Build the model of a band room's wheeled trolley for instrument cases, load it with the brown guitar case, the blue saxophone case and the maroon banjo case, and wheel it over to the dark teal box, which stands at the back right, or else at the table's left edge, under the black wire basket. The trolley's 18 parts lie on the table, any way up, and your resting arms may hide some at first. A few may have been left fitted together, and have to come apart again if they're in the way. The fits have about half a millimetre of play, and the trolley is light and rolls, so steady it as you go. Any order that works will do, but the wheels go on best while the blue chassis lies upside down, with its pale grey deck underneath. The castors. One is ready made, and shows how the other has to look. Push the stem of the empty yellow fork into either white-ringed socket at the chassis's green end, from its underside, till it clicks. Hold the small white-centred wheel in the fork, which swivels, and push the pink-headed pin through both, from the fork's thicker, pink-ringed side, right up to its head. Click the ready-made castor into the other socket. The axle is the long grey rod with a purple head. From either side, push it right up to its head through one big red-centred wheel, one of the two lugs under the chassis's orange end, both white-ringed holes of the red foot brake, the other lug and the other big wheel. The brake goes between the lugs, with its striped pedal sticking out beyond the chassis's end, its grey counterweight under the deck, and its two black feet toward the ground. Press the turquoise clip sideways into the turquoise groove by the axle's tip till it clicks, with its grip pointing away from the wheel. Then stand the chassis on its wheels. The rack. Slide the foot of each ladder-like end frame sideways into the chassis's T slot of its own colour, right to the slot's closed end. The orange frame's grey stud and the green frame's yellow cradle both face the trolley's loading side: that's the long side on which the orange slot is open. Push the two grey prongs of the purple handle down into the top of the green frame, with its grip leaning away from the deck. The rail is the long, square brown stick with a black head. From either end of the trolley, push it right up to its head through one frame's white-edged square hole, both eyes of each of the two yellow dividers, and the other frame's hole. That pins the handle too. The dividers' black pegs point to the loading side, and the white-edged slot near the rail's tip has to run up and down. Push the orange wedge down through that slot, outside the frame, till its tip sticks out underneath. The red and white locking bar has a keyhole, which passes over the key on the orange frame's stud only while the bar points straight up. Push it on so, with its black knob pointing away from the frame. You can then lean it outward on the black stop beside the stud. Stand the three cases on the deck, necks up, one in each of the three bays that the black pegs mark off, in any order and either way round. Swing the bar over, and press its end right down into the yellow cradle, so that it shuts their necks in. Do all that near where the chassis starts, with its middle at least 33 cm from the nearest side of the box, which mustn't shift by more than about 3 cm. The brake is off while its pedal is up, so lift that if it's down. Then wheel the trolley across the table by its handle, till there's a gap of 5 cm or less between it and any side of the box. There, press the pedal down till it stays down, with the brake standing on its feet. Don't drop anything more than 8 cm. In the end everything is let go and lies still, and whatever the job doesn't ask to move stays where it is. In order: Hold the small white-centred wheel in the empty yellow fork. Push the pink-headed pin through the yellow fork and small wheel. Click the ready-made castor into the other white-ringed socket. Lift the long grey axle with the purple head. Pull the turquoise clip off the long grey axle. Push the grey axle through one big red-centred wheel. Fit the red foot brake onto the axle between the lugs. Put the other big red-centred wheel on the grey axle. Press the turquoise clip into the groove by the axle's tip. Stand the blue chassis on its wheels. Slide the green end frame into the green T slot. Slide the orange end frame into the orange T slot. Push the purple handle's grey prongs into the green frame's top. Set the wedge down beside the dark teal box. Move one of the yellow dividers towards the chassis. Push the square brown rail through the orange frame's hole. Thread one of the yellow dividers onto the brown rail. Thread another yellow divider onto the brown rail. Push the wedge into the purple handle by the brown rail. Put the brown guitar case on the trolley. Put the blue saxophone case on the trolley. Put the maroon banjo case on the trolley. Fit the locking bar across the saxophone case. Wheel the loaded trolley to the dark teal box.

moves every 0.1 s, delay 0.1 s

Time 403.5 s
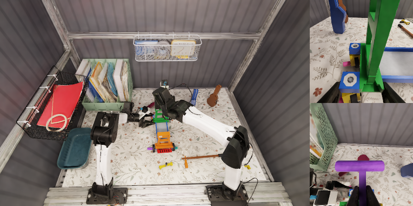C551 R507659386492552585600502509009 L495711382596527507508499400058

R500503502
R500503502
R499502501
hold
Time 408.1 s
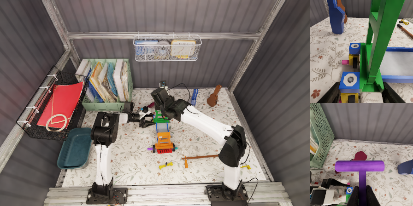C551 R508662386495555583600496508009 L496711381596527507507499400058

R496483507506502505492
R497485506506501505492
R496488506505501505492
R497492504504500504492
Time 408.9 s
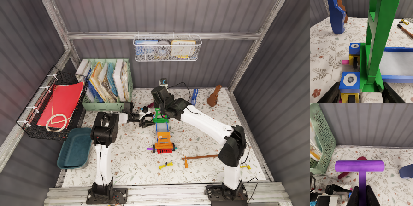C551 R507658388494551586600500506009 L495711381596527507508499400058

hold
R501501498499499501492
R501502496498498502492
R503503494498498502492
R504504492498498502492
R504502492498498502492
R503498493499498503492
R501494495500498504492
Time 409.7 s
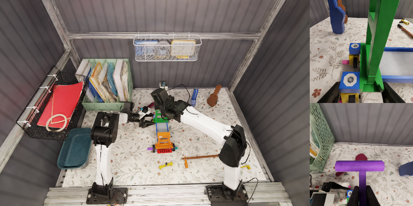C551 R507661387495552585600499507009 L495711381596527507508499400058

R501494495500498504492
R501493496499498504492
R501493495499498503492
R501492495499498503492
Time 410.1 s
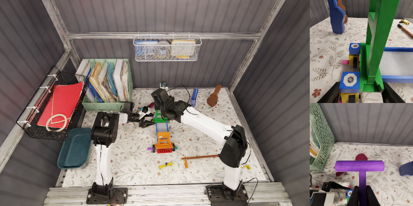C551 R507662387495552585600499507009 L495711381596527507508499400058

R501492495499498503492
R501493496500498503492
R502497497
R501502498
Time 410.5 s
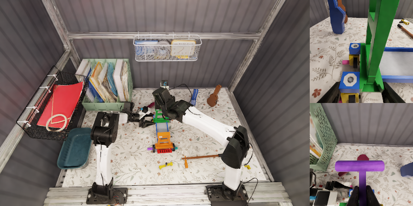C551 R508659386491552585600502509009 L495711381596527507508499400058

R499504500
R499504501
R499503501
R499503501
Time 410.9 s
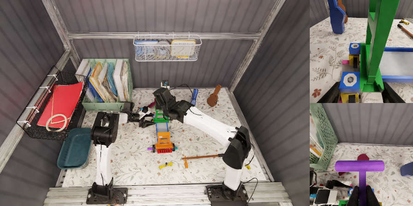C551 R508659385491552585600502509009 L495711381596527507508499400058

R499502501
R499502501
R499502501
R499503501
R500503501
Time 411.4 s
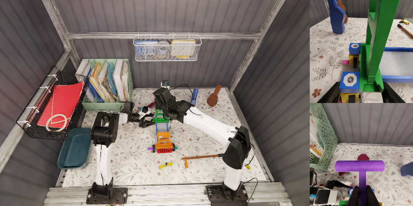C551 R508659386491552585600502509009 L495711381596527507508499400058

R500501500501502499492
R500499500502503498492
R501501500502503498492
R503504501502503498492
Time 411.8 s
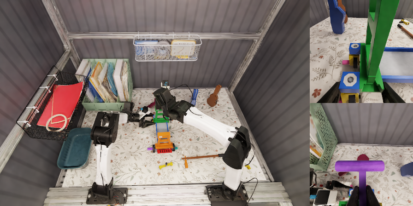C551 R508659386492552585600502508009 L495711381596527507508499400058

R501504501501502498492
R501504500
hold
hold
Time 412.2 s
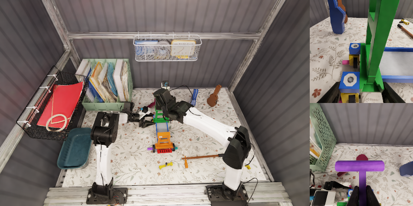C551 R508660386493551586600502508009 L495711381596527507508499400058

hold
R499501500
R498502500
R497504500
R496506500
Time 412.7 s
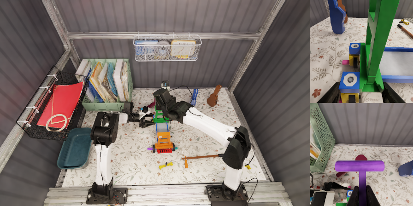C551 R509660386494551586600501506009 L495711381596527507508499400058

R497507500
R498509500
R498512500
R498509499
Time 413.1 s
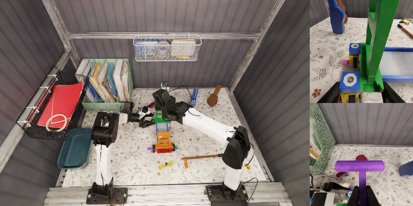C551 R508661386494550586600501506009 L495711381596527507508499400058

R499508499
R499507499
R499506499
R499506499
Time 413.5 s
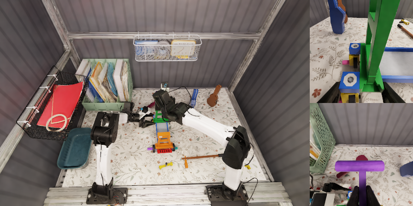C551 R508661386494550587600502506009 L495711381596527507508499400058

R499506499
R500506499
R500506499
R500504499
R500503499
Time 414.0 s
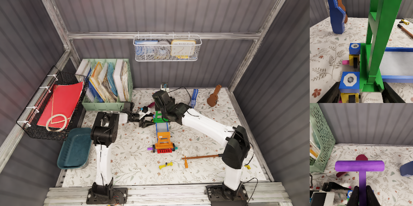C551 R508662386494550586600501506009 L495711381596527507508499400058

hold
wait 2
R500501499
R499503499500499500492
R498505500500498500492
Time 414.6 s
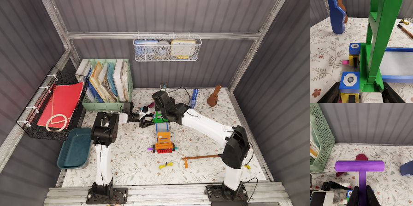C551 R508663386494551586600500506009 L495711381596527507508499400058

R498506500
R499506500
R499507501
R499504500
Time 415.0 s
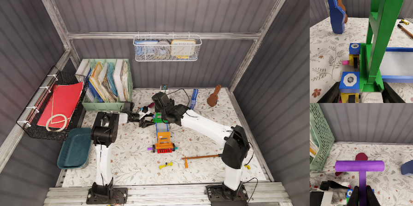C551 R508666386494551586600500506009 L495711381596527507508499400058

R499505500499498500492
R500506499
R501508499498498499492
R501507499498498499492
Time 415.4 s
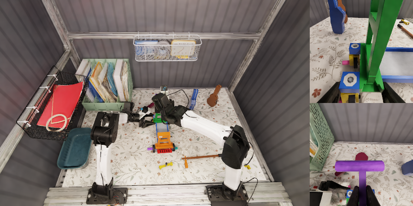C551 R508667386495550586600501506009 L495711381596527507508499400058

R500506498498498498492
R500506498498497498492
R500506498498498499492
R500506498498498499492
R501506498497498499492
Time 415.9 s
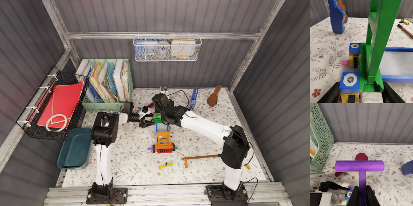C551 R508667386495550587600501506009 L495711381596527507508499400058

R501506498497498498492
R501506498497498499492
R501506498497498499492
R501506497498498498492
R500506497498498498492
R500506498498498498492
R500505499
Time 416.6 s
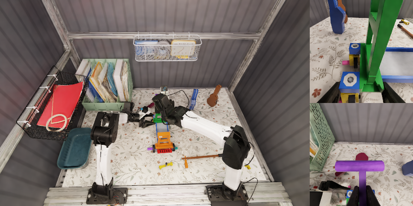C551 R508667386494550587600501507009 L495711381596527507508499400058

R500506498
R499505498
R500504499
R500501500500500500492
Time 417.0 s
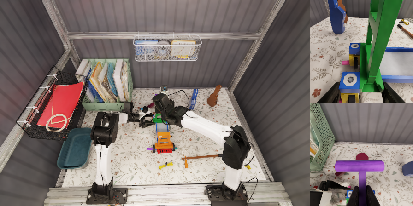C551 R508667386493550587600501507009 L495711381596527507508499400058

R500498501502501501492
R500498501502501501524
R501498501501501501524
R501497502501501501518
R498496501
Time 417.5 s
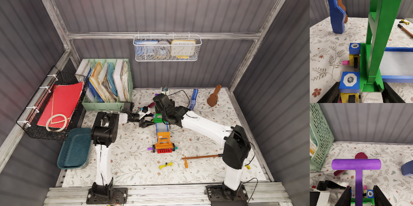C551 R509668386494550586600500507032 L495711381596527507508499400058

R498496500
R497496500
R500492495500501500500
R503487489499502498500
R501472484501501500500
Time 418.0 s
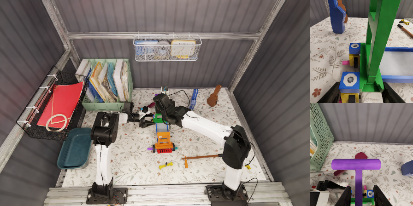C551 R509668386494551586600499507032 L495711381596527507508499400058

R499458481503501502500
R499459485504501504500
R500462493505502506500
R503464501507504508500
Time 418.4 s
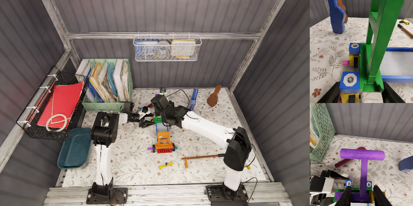C551 R507667380494556583599494511032 L495711381596527507508499400058

R503463505508505509500
R503463505509505509500
R503463505509505509500
R502464506509504509500
